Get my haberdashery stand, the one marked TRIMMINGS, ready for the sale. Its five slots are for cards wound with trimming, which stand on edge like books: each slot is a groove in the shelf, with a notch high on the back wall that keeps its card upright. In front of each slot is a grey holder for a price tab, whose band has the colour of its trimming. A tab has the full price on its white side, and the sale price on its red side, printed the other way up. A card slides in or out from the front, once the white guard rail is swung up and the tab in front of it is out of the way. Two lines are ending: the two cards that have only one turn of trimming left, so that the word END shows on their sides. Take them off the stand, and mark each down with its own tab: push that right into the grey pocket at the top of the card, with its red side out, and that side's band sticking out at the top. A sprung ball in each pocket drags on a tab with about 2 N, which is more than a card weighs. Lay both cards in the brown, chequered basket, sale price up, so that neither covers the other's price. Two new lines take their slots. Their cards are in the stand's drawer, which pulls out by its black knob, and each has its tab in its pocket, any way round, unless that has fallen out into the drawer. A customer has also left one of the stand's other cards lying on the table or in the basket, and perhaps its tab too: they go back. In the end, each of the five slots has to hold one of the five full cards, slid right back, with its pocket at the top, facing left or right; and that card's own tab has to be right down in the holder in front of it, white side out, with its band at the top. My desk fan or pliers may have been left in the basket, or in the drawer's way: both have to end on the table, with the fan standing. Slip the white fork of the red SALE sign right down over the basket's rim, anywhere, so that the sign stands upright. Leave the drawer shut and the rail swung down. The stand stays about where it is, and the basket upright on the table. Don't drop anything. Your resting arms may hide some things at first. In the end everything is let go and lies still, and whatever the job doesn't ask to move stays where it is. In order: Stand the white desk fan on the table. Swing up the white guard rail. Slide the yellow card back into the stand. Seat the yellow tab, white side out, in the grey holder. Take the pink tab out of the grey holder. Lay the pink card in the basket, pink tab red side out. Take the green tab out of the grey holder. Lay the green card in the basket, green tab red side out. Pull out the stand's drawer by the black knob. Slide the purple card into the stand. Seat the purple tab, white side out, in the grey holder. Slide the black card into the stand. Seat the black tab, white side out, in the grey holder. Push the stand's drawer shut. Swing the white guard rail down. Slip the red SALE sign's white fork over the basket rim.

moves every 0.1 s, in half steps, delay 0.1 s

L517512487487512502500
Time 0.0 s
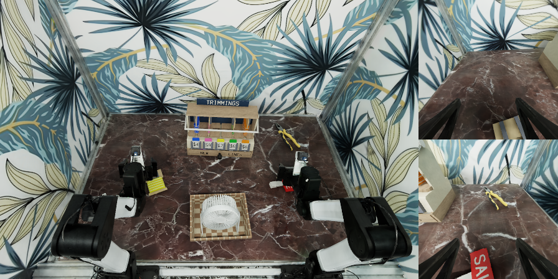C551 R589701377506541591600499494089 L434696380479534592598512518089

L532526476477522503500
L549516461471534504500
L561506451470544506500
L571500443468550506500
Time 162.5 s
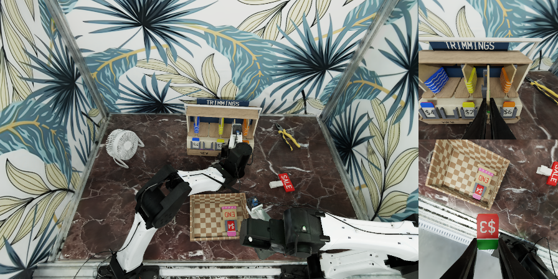C551 R542678299491596526591497542031 L529678398505519598600498496004

L497494467
L499496467497500504500
L498494471
L499494475
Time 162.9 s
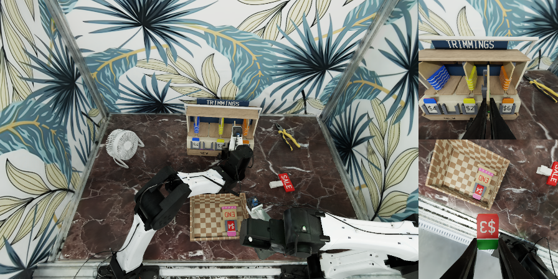C551 R542678299491596526591497542031 L530678396504519598600498496004

L499494477
L498494479
L496494479
L496494479
L497494483
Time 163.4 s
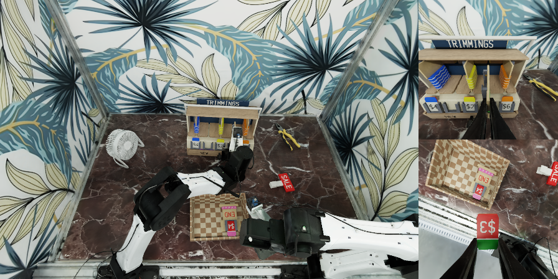C551 R542678299491596526591497542031 L530678394505520598600499495004

L498494491
L496494497
L496494501
L498494502
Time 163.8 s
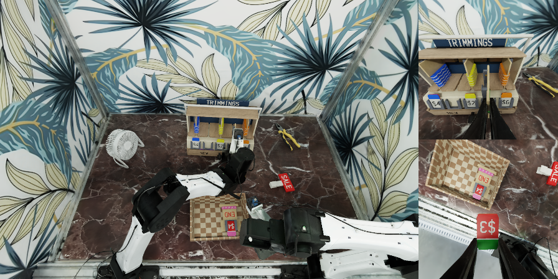C551 R542678299491596526591497542031 L530678393505521598600500495004

L498494502
L498494502
L498494502
L500494502
L500494502
L500494502
L500494502
L500494502
L498484487502500498490
L497472473504500499496
L501460455513506509497
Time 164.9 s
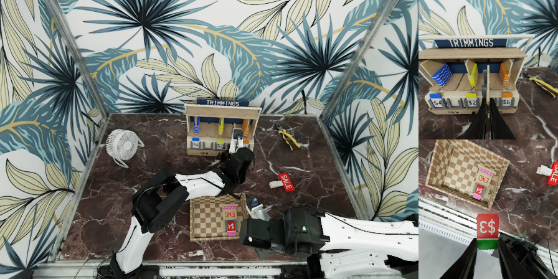C551 R542678299491596526591497542031 L528677392504521598600500496004

L507452444521512517497
L507462446529518528497
L503468456534522534497
L495474462535522538497
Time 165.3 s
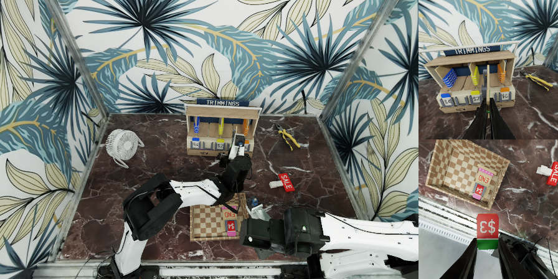C551 R542678299491596526591497542031 L528674383508514599599510490004

L493472464537526538497
L494466460537528536497
L494464458539530537497
L493466456539530537497
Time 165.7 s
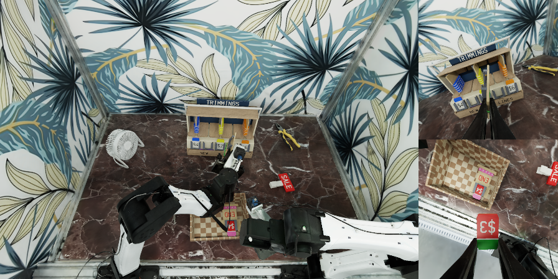C551 R542678299491596526591497542031 L524675377516505599593533484004

L491470455539530537497
L489472453539530537497
L488472451539530537497
L486474450539530537497
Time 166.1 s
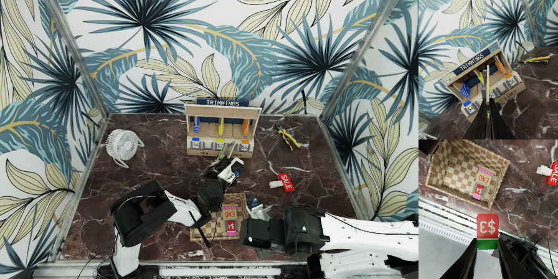C551 R542678299491596526591497542031 L520675369529496596581554477004

L486476450539528537497
L489478447537528538497
L491482445537528538497
L494484442537528538497
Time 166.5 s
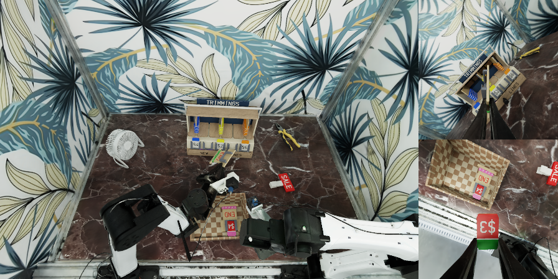C551 R542678299491596526591497542031 L515676361542491591565572477004

L498490440537528538497
L503494437537528540497
L507496434537528540497
R495498513500502500490 L516496430535528540497
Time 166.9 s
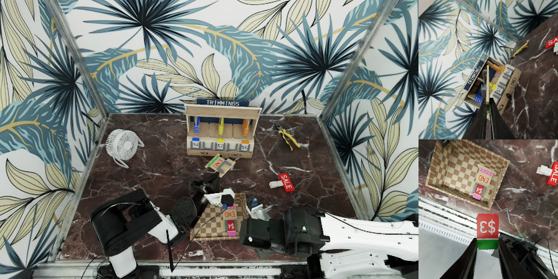C551 R542678299491596526591497542031 L512677353554490584546587481004

R491496525 L523498427534526542497
R485494544500506500490 L533502421532526541497
R477492554500508500490 L539510420532526543497
R473490541 L532514445522520533497
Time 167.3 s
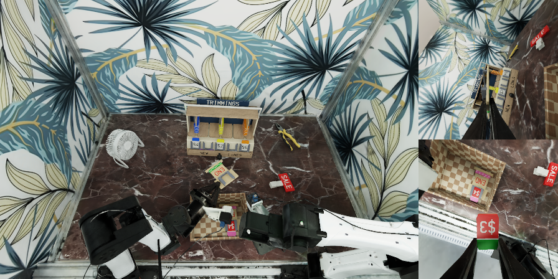C551 R542678303493596526592496539031 L514676342564490576527596490004

R472488529 L532518453519516528497
R478490520 L531516457516514524497
R478490520 L534516454514514523497
R480492518 L528514461510512520497
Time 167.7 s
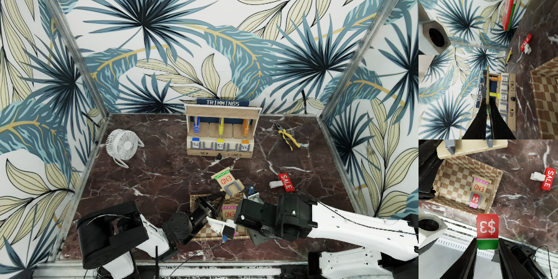C551 R540677307494596527593495537031 L518678334571492570514599497004

R481494514499500504490 L519510475507508516497
R483494511 L516508481506506509497
R484492509 L516508483505506507497
R484492509 L518506481503506505497
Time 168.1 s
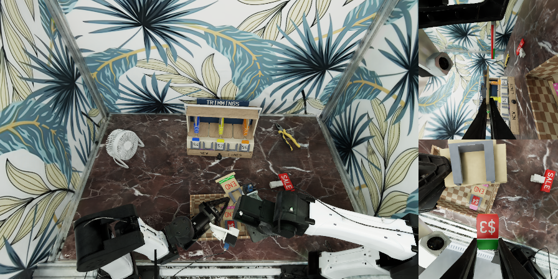C551 R540678309494596527593495537031 L521678330575494566508600500004

R485492511499502504490 L518504483503508505497
R485492511 L520504484504508503497
R486492509 L520502484504508503497
R486492507 L517500485504506501497
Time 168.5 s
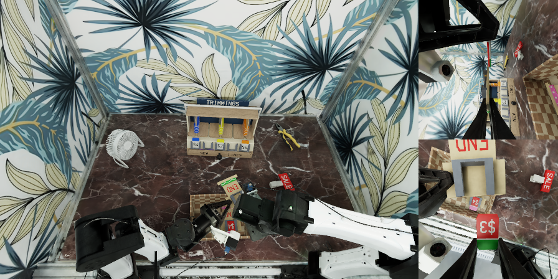C551 R540678309494596527593495537031 L522678328576495565506600501004

R486492507 L514500491
R486492507 L513500497
R486492507 L511500498
R489494504 L511500496
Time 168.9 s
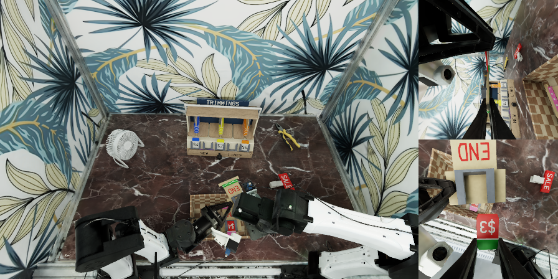C551 R539677310494596527593496536031 L522679327577495564505600501004

R494498501 L511498498
L509494498
L506490499
L502492498
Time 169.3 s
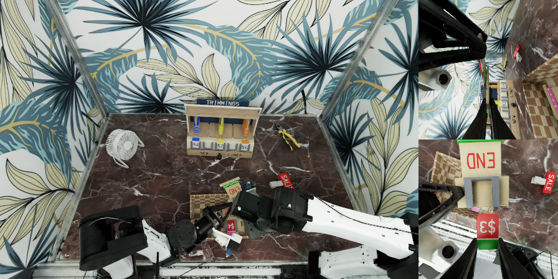C551 R538677310493596526593497537031 L524679327577495564505600502004

hold
hold
hold
hold
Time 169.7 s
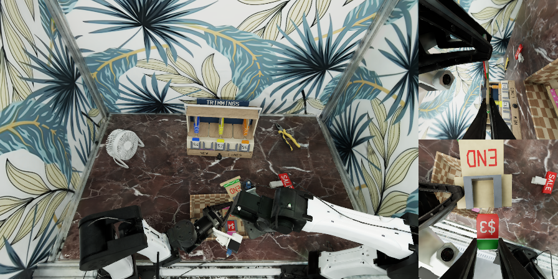C551 R538677310493596526593497537031 L524678327577494563506600502004

hold
R497498504504506501490
R494498507508510502490
R491498502510508500490
R491498502510506500490
R494498501510504500490
R497496505508504500490
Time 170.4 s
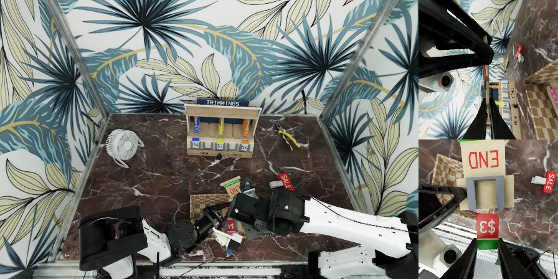C551 R537677310493596528594497535031 L524678327577494563506600502004

R501496506508504500490
R501498504506504499490
R501498504506504499490
R501498504506502499490
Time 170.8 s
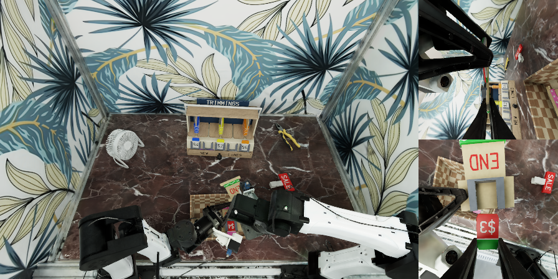C551 R536677310493595529594497533031 L524678327577494563506600502004

R501498504
hold
hold
hold
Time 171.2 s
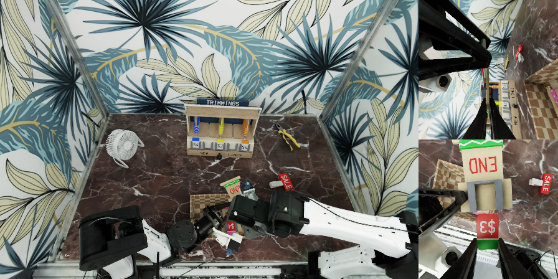C551 R536676311493595532594496533031 L524678327577494563506600502004

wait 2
L503502496498502502497
L506502491498504502497
L509502486498506502497
R498500502 L510496482500508498497
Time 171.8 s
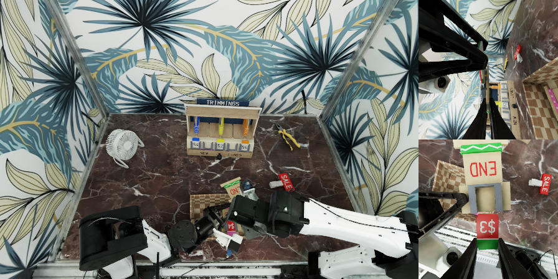C551 R536676311494595532594496532031 L524679326578495563505600502004

R495498505504500503490 L513494476500512498497
R490496510505502505490 L519492465500518498497
R490496510505502505490 L523492460500520498497
R487496512507502506490 L526492454500522498497
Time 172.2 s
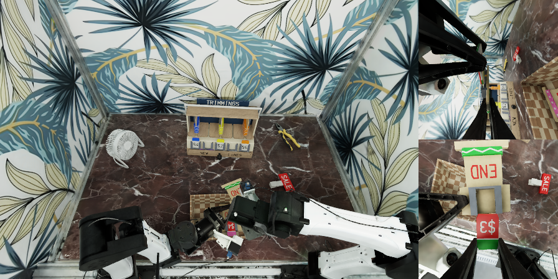C551 R536676310494595532594495533031 L525679325578496562504600502004

R487496514507502506490 L527492448501524496497
R485496515507502507490 L530490443501526496497
R484494517507502507490 L527490446501526496497
R484494519509502508490 L530490443501528496497
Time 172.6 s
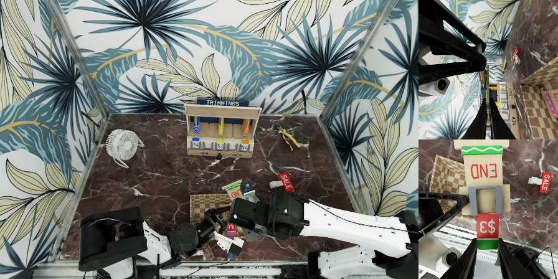C551 R537677309495595531594494534031 L525680324578496563504600501004

R484494519509502508490 L533488439501530496497
R484494519509502508490 L533488439501532496497
R484494519509502508490 L533488439501534496497
R486494518509502508490 L535488438503534496497
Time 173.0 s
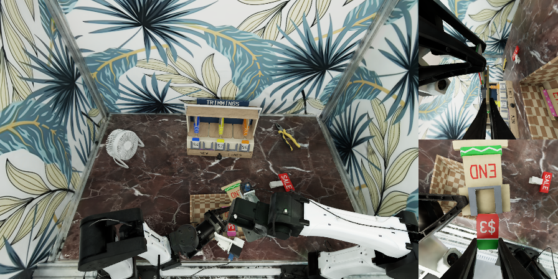C551 R537677309495595531594495533031 L525680324577496564504600501004

R489496512505502505490 L532490441501532496497
R494498509504502503490 L529490447501528496497
R497500505502502502490 L529490451501526496497
R497500505 L529490451501526496497
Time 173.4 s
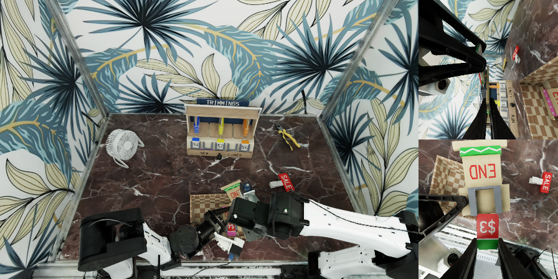C551 R537677309494595531594495533031 L524680324576496565504600501004

R497500505 L529488451501528496497
R497500505 L529488451501528496497
R497500505 L529488451503528496497
R497500505 L530488451501528496497
R499500506 L530490451503530496497
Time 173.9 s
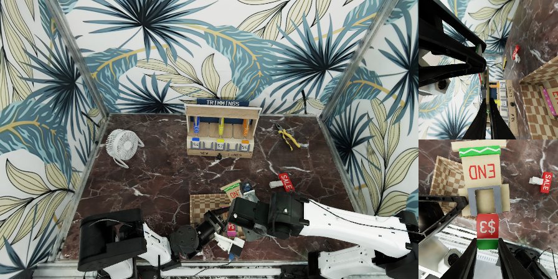C551 R536677309494595531594495533031 L524680324576496565504600501004

R499500506 L530490453503530496497
R499500506 L530488453503530496497
R499500506 L530488453503530496497
R499500506 L530488451503530496497
R499500506 L530488453503530496497
R499500506 L530488453503530496497
R499500506 L530488453503530496497
R500500500500500500490 L500500500500500500497
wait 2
R503500496 L505500495
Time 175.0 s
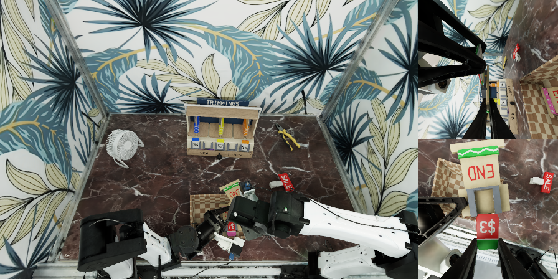C551 R536677310493595531595496532031 L524680324575496566504600501004

R505500495 L506500493
R505502495 L506500493
R505502495 L504498503
R505502495 L498494518502506498497
R505502495 L497492526503508496497
R503502495 L498492522503506496497
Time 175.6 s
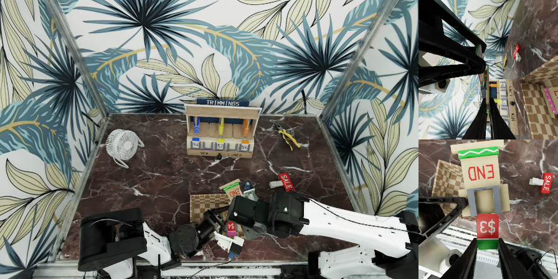C551 R536676311493595532595496532031 L524679325576496565504600501004

R504502493 L497492514
R504504491494498499490 L496494511
R504504491494498499490 L493494513
R504504491494498499490 L493494513
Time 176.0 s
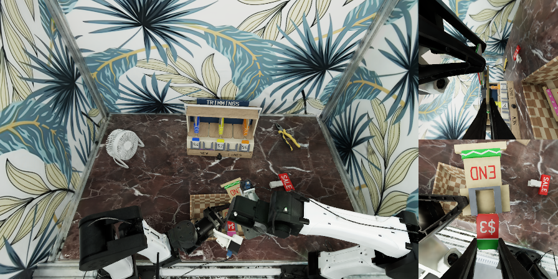C551 R536676311493594533595495532031 L524679326578496563504600502004

R504504491494498499490 L493494513
R504504491 L494494511
R504504491 L494494509
R502502492 L494494509
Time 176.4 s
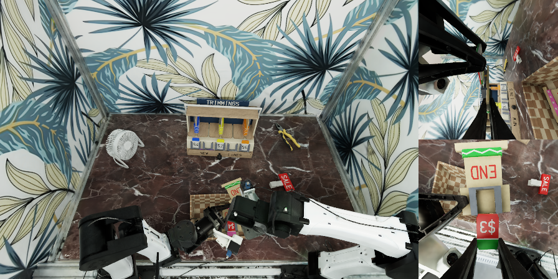C551 R536676311494594532595495532031 L524679326579495562504600502004

R502502492 L494494509498494498497
R501502494 L494496509498494498497
R503502496 L494496509
R506500499 L494498509
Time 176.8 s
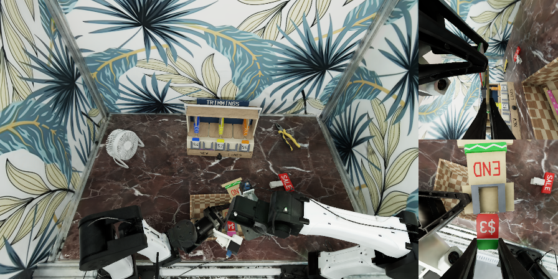C551 R536677310492595530594497533031 L524679326579495561505600502004

R508500502 L494498507
R508500502 L496498507
R508500502 L497498505
R508500502 L497498504
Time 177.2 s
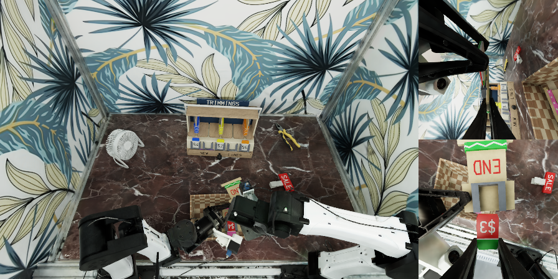C551 R536677310492595530594497533031 L524679326578495562505600501004

R506500501
R504498501
R504498501
hold
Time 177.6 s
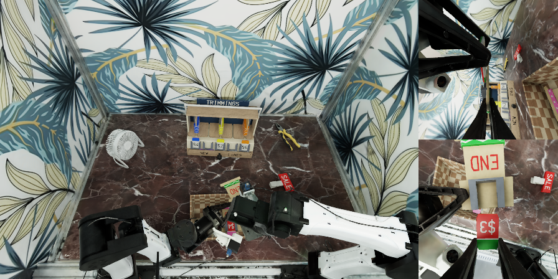C551 R536677310494595530594496533031 L524679327577495563505600501004

hold
hold
hold
hold
L503500496
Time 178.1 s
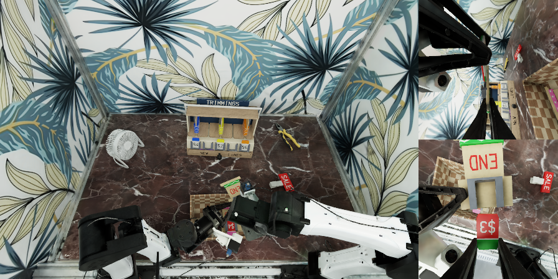C551 R537677310493595530594496533031 L524679327577495563506600501004

L506500493500504500497
L506500489
L509502486500506502497
L510502484500506502497
L510502482500506502497
L510506484500506502497
